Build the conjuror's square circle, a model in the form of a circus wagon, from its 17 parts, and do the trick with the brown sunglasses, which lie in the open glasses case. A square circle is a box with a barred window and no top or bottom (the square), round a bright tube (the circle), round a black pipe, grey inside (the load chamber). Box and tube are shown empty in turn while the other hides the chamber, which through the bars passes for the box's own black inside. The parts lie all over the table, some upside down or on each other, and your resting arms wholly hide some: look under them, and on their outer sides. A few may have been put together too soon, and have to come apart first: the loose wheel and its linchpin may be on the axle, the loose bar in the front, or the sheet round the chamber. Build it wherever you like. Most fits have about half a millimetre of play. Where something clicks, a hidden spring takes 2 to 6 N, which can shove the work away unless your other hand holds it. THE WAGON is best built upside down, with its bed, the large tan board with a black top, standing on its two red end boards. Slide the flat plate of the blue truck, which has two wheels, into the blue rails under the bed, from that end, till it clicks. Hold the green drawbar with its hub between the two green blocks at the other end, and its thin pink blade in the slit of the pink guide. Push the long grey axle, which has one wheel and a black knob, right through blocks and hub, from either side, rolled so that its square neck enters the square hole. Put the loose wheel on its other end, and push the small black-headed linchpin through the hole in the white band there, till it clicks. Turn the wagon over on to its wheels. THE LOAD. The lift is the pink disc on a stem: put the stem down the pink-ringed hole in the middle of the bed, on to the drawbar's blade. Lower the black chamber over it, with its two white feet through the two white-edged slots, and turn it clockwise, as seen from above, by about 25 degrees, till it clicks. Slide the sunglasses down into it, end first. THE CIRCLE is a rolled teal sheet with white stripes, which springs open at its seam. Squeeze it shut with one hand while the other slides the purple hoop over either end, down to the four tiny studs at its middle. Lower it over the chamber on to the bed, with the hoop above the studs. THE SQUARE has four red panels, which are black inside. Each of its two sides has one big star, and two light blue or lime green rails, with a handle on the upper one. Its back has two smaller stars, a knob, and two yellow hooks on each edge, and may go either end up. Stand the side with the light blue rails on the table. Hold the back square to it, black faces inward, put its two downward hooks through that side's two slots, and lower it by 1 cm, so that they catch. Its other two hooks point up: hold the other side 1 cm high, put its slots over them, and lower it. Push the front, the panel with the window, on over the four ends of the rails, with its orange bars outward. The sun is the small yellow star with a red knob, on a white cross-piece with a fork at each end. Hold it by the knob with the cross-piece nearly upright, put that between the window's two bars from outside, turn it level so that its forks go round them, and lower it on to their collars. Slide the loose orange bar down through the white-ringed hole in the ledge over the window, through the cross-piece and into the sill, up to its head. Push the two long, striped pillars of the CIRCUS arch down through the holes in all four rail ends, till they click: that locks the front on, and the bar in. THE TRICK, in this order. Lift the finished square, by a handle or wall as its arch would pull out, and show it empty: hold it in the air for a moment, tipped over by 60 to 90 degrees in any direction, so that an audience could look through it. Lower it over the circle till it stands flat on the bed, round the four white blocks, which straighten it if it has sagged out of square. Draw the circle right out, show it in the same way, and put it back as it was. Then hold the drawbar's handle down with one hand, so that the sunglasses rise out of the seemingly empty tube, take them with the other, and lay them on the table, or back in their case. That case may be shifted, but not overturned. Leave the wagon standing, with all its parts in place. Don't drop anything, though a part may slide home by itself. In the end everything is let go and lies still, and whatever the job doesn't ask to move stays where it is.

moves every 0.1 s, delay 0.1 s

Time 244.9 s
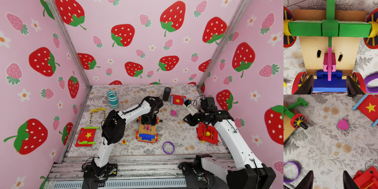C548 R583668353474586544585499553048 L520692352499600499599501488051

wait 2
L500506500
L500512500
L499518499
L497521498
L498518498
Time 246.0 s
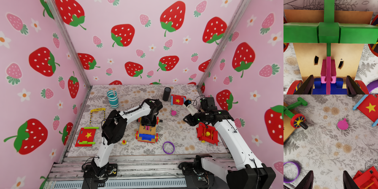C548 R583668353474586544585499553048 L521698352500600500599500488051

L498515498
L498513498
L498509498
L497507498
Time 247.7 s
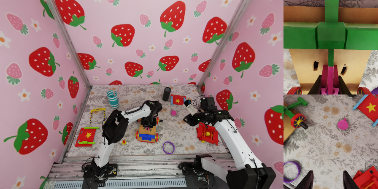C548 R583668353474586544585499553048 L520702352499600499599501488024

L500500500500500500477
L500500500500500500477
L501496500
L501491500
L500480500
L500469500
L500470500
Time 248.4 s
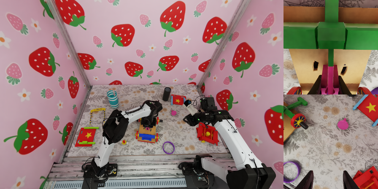C548 R583668353474586544585499553048 L520702352498600498599502488024

L501474500
L501481501502500497490
L501483500502500497490
L502483501502500497490
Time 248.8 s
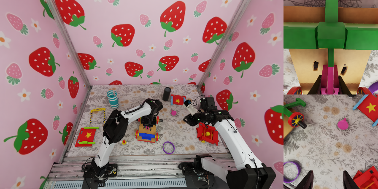C548 R583668353474586544585499553048 L520699351497600497599503488024

L502483501502499497490
L502484502502499497490
L503485502503499496490
L503486503503499496490
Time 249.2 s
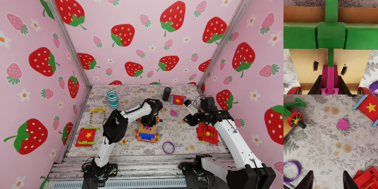C548 R583668353474586544585499553048 L520698351497600497599503488024

L503488502503499497490
L502492502
L501497502
L501500501
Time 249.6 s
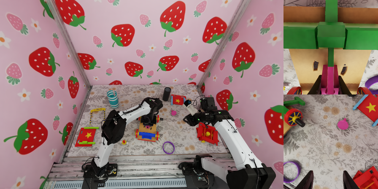C548 R583668353474586544585499553048 L520695352499600499599500488024

hold
hold
R496499502495504503500 L503494498503499493490
R492497504490508507500 L506487495507499487490
R488494506486512510500 L509481492509499481490
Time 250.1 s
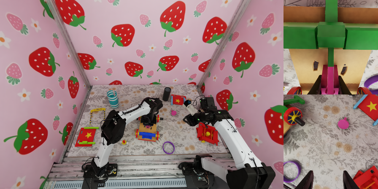C548 R583670353474587541586501552048 L520694351502600501599498489024

R485487508486515512500 L512479492511498479490
R483486506486516514500 L518481494511498477490
R484487505485517514500 L521485497512498476490
R483489504484517514494 L523486498512499476490
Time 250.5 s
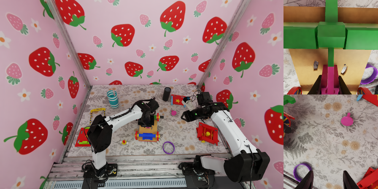C548 R579669356470590532591516539048 L520686347519598511598482490024

R482488504483516514494 L523484500512499475490
R482488503483516515495 L525480501513499474490
R482488503483516515500 L527477502514498472490
R482489502483516515500 L528474502515498472490
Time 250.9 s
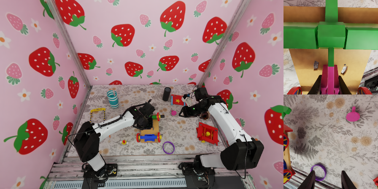C548 R575667358462590520592534518041 L521681342538590521592463490024

R483488503482517514500 L529472503515499471490
R483488503482517514500 L530470504516499470490
R483488504482517514500 L530468505516499470490
R483488503482517514495 L531466505517499469490
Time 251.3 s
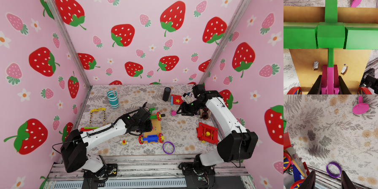C548 R571665360454588512588547497041 L523677339554579530584447488024

R484488504482517514495 L532463506517499468490
R484488504482517514500 L533461508518498467490
R484488504482517515500 L533458508519498467490
R483487504482517515500 L533458510519497468490
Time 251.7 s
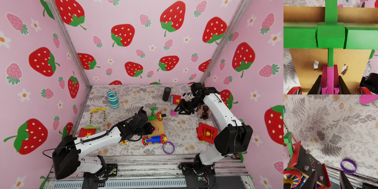C548 R567664362446584506581554478037 L527675336566566536574434484024

R484487505482517515500 L532457512518497470490
R484486506482517514500 L530458514517497472490
R485487507481517514500 L528459515517497473490
R485487507481517514500 L527466515515497476490
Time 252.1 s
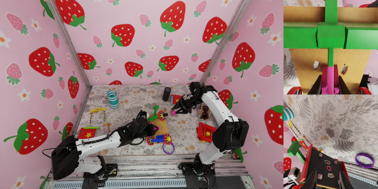C548 R562663364437577501570558457037 L532672336575551542562425479024

R484487507481517515500 L526473514514498479490
R484486507481517515500 L526480515512498482490
R484485508482516515500 L525483516511499484490
R485486509483515514500 L525484516510499486490
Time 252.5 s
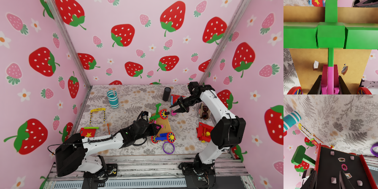C548 R558661365428569498554555437037 L537671337579542545556420476024

R486487509485514513500 L523482515510499486490
R488489509487512511500 L521478514510499486490
R491491506491509508500 L519473512510499486490
R494494504494505505500 L519471512510499485490
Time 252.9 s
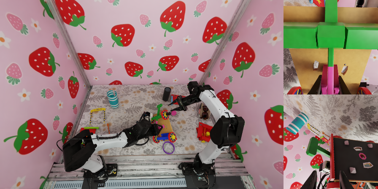C548 R555659367421561500540551424037 L540676339578542546556421477024

R496497502496503504500 L520470512510499485490
R498498501497502503500 L521472513510500485490
R498498500497501502500 L522472513510500486490
R498499499498501502500 L520469512511500486490
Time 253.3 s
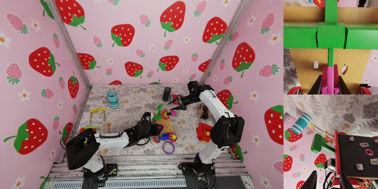C548 R554658368419559501536550422037 L541677340578542546556420477024

L519466511511500485490
L517464510511500485490
L516465510511500486490
L516467510510500486490
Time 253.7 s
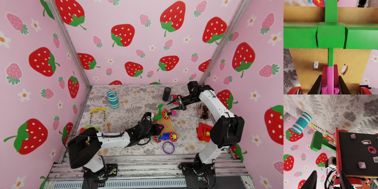C548 R554658368418558500535549420037 L542677341579541546555420477024

L515468510510500486490
L514468509510500487490
L511469507509500488490
L509470506509500489490
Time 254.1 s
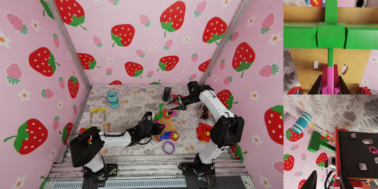C548 R553658368418558500535549420037 L544677342580538547553419476024

L508473504507500490490
L506479503506500492490
L504484502504500494490
L502489502503500495490
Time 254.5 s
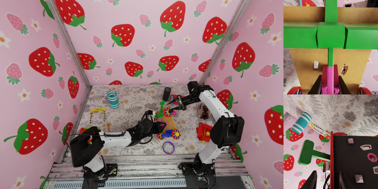C548 R553658368418558500535549420037 L545672343582531549549417471024

L501493501502500497490
L500497500
L500501500
L499503500
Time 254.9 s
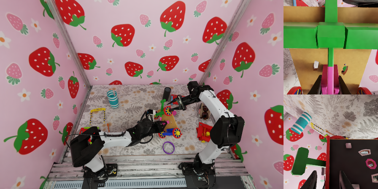C548 R553658368418558500535549420037 L546669343583526550545416469024

L499504500
L499503499
L499503499
L499503499
L499503500
L499503500
L499503500
R494502500500500499495 L499503500
R489505501500500499495 L499503499
R486506501 L499503499
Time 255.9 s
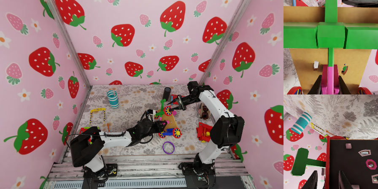C548 R553658368418558500535549420032 L546669343583526550545416469024

R486505501 L499503500
R490504502 L499503500
R492503502 L499503499
R493502501 L499503499
